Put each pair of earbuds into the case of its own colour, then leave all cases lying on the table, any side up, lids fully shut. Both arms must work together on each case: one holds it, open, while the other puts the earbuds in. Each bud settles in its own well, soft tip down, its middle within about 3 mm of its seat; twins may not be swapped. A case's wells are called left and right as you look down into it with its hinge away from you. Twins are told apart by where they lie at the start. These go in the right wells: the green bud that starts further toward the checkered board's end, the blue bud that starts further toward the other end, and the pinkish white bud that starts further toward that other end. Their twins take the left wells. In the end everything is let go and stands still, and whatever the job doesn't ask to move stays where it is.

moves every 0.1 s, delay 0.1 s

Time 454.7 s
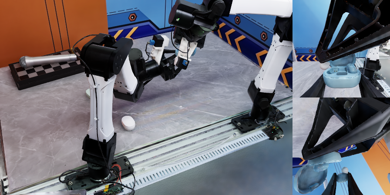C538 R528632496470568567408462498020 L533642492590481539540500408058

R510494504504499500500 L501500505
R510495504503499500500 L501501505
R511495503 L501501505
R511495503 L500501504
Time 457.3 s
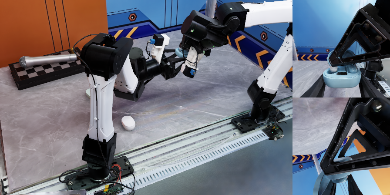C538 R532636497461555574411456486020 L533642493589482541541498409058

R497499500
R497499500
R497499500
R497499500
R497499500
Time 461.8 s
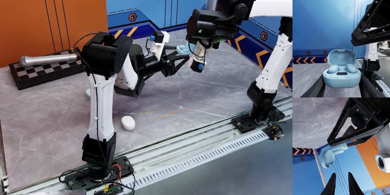C538 R536624492465555576409462486020 L534640494592481534535500406058

R483530523492490482493
R483528509493488486493
R484526498494489491494
R488522493496491495495
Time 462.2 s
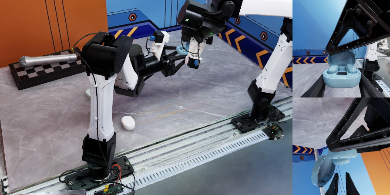C538 R533630499470562572405473484010 L534640494592481534535500406058

R492518494496494497500
R495515495497496498500
R497514496497497499500
R499513496497497499500
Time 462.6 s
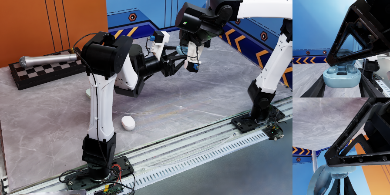C538 R532633499469563571405475481006 L534640494592481534535500406058

R501511497497497499500
R503509498497497499500
R504508498497498499500
R504507497497498499500
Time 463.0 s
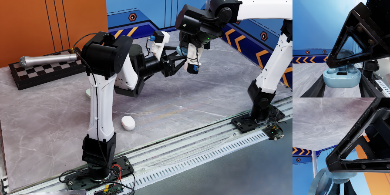C538 R532634499469563571405475481006 L534640494592482534535500406058

R504506495497497499500
R505504494497497499500
R506502493497497499500
R506498495497498498500
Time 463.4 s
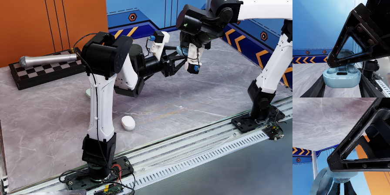C538 R533634498469563571405475480006 L534640494592481534535500406058

R505494498497499499500
R504493486497499500500
R503496473497498500500
R502505475497499499500
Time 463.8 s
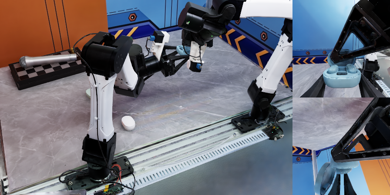C538 R533631492466564569406475477006 L534640493592481534535501406058

R503512487
R504512500499503499500
R504511504500503499500
R504512504
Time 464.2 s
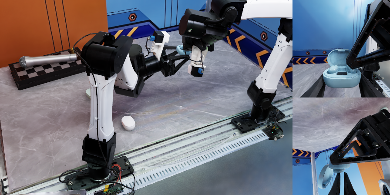C538 R533632490467565569406475478006 L534640493592481534535501406058

R504512503
R504511503
R505510503
R506509503
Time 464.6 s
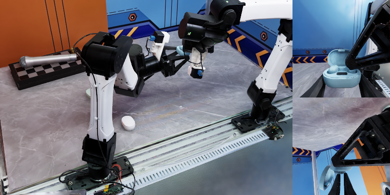C538 R533633491467563570406475479006 L534640494592482535535499406058

R507510503497500499500 L500498499
R506509504497500498500
R505507504497500498500
R504505504497499498500
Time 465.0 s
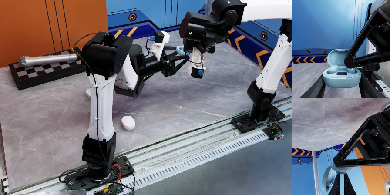C538 R534634492468563571405474480006 L534640494592481535535500406058

R503503503497499498500
R503499500497498498500
R503494497497498499500
R503492496497499501500
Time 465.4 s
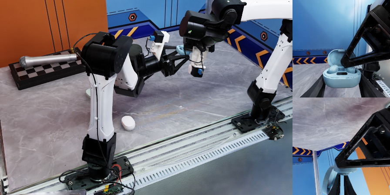C538 R535633493469563571405475480006 L534639493592480534535501406058

R503491495498500503500 L501502500
R504490493500502506508 L501503501
R504486491501504509508 L501503501
R506483493502505511514 L501503501
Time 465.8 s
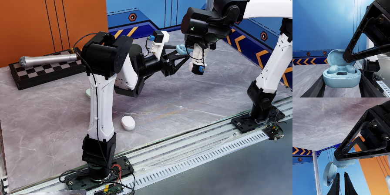C538 R535629491466562571406471480013 L534639493592480534535501406058

R508482497503506512510 L501503501
R519491505503502506506 L501503501
R529496511503498502500 L500503501
R535503516502494497500 L500502500
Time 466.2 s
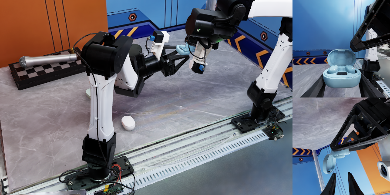C538 R540626491462557573409464481022 L534640494592480534535501406058

R531507515502492494500
R522511513501491492500
R512513507500491492500
R504516504499491493500
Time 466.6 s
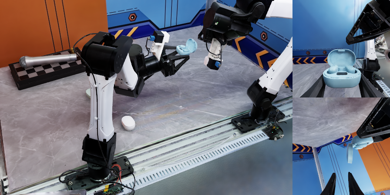C538 R549626496461556573408469475022 L534640494592481534535500406058

R499516502499492494500
R497516502498493495500
R496515502498493496500
R496514502498493497500
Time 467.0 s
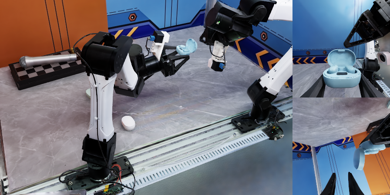C538 R549629497461558572408473472022 L534640494592481534535500406058

R497513502498493498500
R496513501498494498500
R496510500498495499500
R496508498497496499500
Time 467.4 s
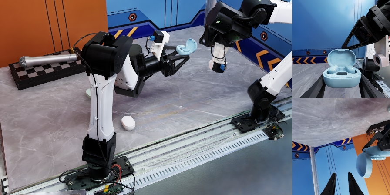C538 R549632499460558571408476468022 L534640494592481534535500406058

R496506498497496500500
R497506498497497500500
R498505498498497501500
R498505498498498500500
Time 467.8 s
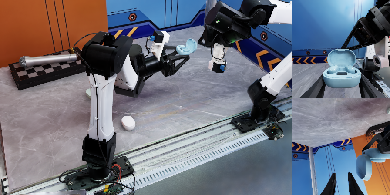C538 R549632499459559570409476467022 L534640494592481534535500406058

R499504498
R498503499
R499503499
R499502500
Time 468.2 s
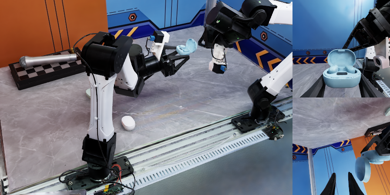C538 R548633498458560568409475466022 L534640494592481534535500406058

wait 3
R497499498
R493498496500499500500
R487496494
R482492493
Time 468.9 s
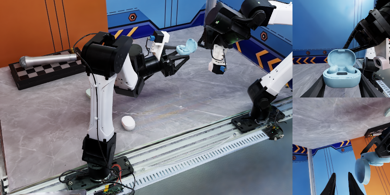C538 R548634498459560568409476466022 L534640494592481534535500406058

R478490491
R478488491500501504500
R480489492500501504500
R482488493500501505500
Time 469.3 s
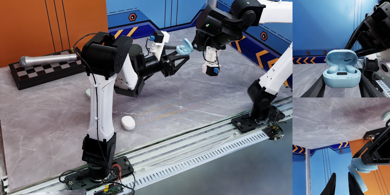C538 R541634496460562568409479465022 L534640494592481534535500406058

R486490494500501505500
R487493494500501504500
R489494495500501504500
R490495495500501504500
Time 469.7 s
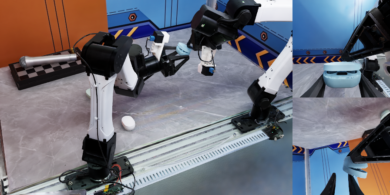C538 R538633495460561569409478466022 L534640494592481534535500406058

R491499495500500503500
R491501494499500503500
R491504494499499503500
R491507494
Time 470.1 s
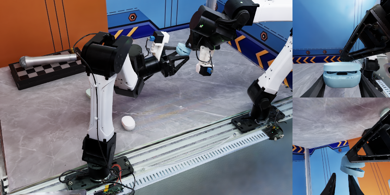C538 R537633495459560569409477466022 L534640494592481534535500406058

R493508494 L501498500
R494507494 L501498500
R495506493 L500496500
R495506493 L500496500
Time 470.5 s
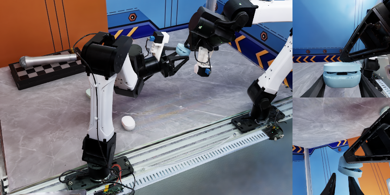C538 R536633495459559570409476467022 L533641494592482535535499406058

R495506493 L500496500
R495506493 L500496500
R497504495 L500497501
R499504497 L500498501
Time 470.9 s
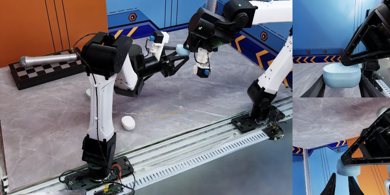C538 R535633494457558569410474466022 L533640494592481535535500406058

R501504498 L500498501
R502504499 L500498501
R502503500
R502503500 L500498501
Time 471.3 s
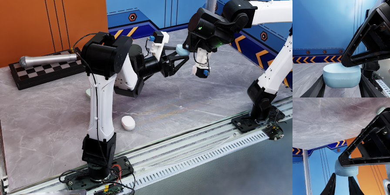C538 R535634494457559569410474466022 L534641494592482534535499406058

R502503500 L500498501
R502503500 L500498501
R502503500 L500498501
R502503500 L500498501
R502502500 L500498501
R501502500 L500498501
R501502500 L500498501
L500498501
L500497501
L500497501
R503494498 L500497501
R505488497 L500497501
R507480496 L500508500500499502490
R508474496 L500519499498498505490
R506475497500501503510 L498536498494496510490
R504476501501502505510 L498553498490495514490
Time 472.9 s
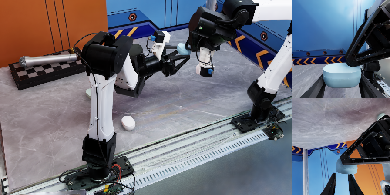C538 R537632491460564566409481463029 L534640494591481536537505407058

R502476504502503507506 L497566496486495517490
R499475505502504508507 L497575494483495519490
R498474505502504510507 L497579493482495520490
R497473505502504510500 L496579492481495520490
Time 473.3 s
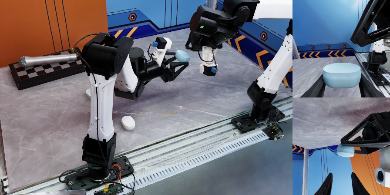C538 R538631491462565566408483464038 L533650495590492542543505410058

R497473505502503510507 L495582490481495521490
R497472505502503510507 L494586489480495522490
R497475505502503510500 L494574488481497518490
R497476506503503510500 L494570486482498517490
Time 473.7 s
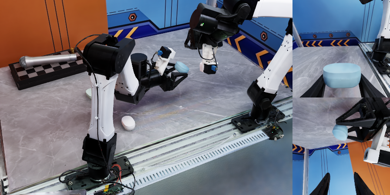C538 R538630490462565565408482464044 L533663496587508549548505413058

R497475506503503510506 L492571485482498518490
R496474506503503510506 L492575483481498519490
R496473506503503511500 L492576482480498519490
R496475506503503510500 L492565481482499516490
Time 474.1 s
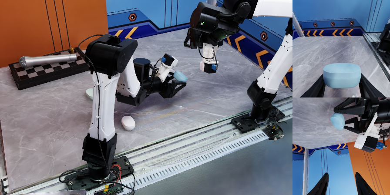C538 R538629490462565565408482464050 L532674497582521553553505415058

R497476506503503510500 L493558481485500513490
R497476506503503510500 L493553481486501511490
R497476506503503510500 L493552480487501509490
R497476506503503510500 L494547480487502508490
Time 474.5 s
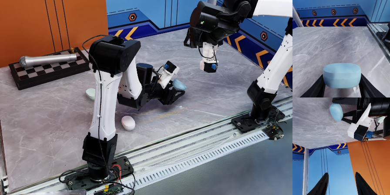C538 R538628490461565565409482464050 L531683497579530554555505417058

R498479506503503509500 L495542480488502507490
R499485506503503507500 L495534480490503506490
R500490505502503505500 L495533480490503505490
R500493503501502504500 L496534480491503504490
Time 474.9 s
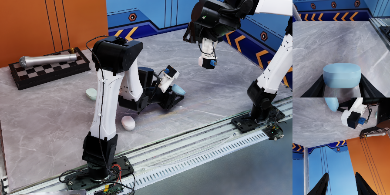C538 R537624491459561567409478465050 L531686497578533554556505417058

R500495501500501503500 L496536480491503504490
R500498500 L496535480491503504490
L496530480491504504490
L496526480491504503490
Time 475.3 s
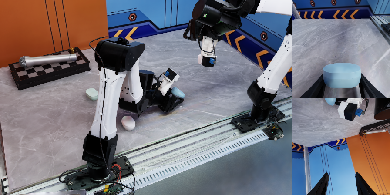C538 R537623492458560568409475466050 L531690497577534554556505417058

L496525480491504503490
L496525480491504503490
L496525479491504504490
L496525479490504504490
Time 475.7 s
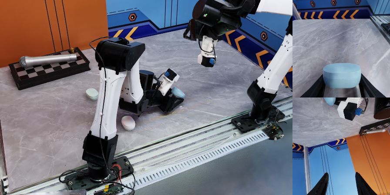C538 R537623492458560568409475466050 L531690497577534554556505417058

L497523480491504503490
L498519485492503503490
L499512490495502502490
L499505495
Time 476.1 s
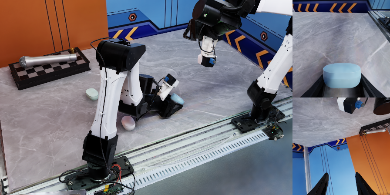C538 R537623492458560568409475466050 L530695493578539550553501415058

L499503497
L499503497
L499503498
L499503498
L499503498
L499503498
L499503498
L499503498
L499503499
L499503499
L499503499498500500520
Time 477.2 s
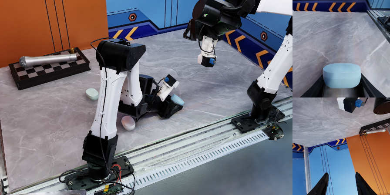C538 R537623492458560568409475466050 L530695492578539549553501415058

L499503499498500500520
L499502499499500500515
hold
hold
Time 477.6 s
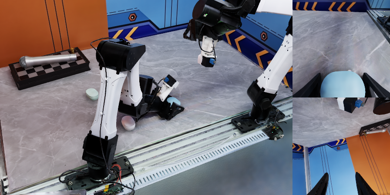C538 R537623492458560568409475466050 L530695492578539549553500415076

hold
L494497497
L487492495499499501500
L481483490
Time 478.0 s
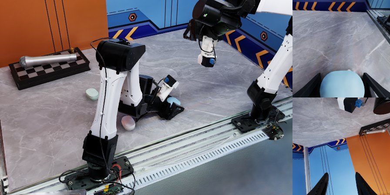C538 R537623492458560568409475466050 L529695490578540548552500415077

L476474490
L481458496
L490442503506500497500
L498449508508501497500
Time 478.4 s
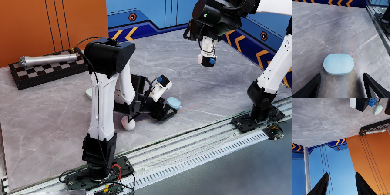C538 R537623492458560568409475466050 L522689485576545547554496416077

L501466509507501497500
L501482511505500498500
L502483513506499498500
L502480515508499497500
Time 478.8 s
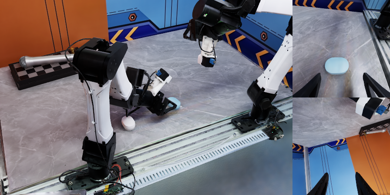C538 R537623492458560568409475466050 L522686483577546544553494415077

L503477517510499496500
L503477516510499496500
L503481513509500497500
L502486508506500498500
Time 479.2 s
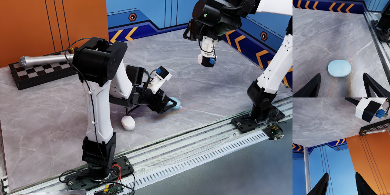C538 R537623492458560568409475466050 L522683486577543547553497415077

L501491504504500499500
L501495501
L500497500
L500498500
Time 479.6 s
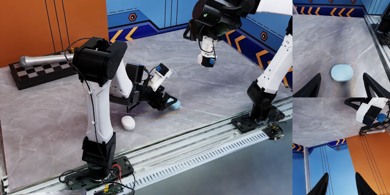C538 R537623492458560568409475466050 L522681488578540548553499415077

hold
hold
hold
hold
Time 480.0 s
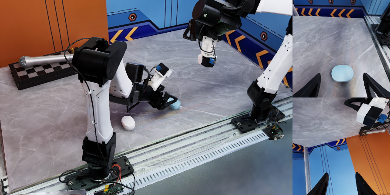C538 R537623492458560568409475466050 L522680488578540549553500415077

hold
hold
hold
hold
